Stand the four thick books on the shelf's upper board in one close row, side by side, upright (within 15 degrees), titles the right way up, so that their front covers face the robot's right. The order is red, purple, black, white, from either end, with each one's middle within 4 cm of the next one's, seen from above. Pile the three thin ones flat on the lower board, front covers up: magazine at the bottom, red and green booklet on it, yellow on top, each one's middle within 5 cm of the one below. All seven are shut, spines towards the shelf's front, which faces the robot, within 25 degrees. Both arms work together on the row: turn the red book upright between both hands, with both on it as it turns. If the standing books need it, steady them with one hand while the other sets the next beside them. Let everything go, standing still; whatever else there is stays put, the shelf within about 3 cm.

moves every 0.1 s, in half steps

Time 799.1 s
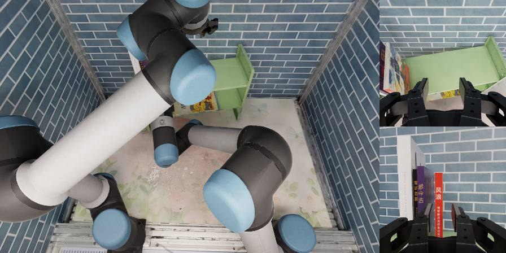C556 R467645399484483597599500516026 L500599401502576565600500498042

hold
hold
hold
hold
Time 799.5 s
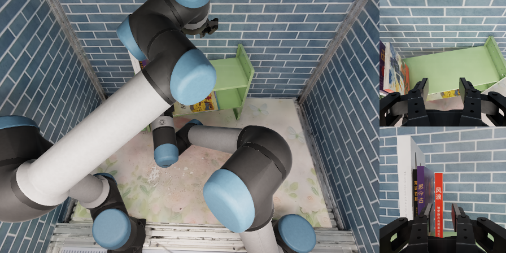C556 R467645399484483597599500516026 L500599401502576565600500498042

done
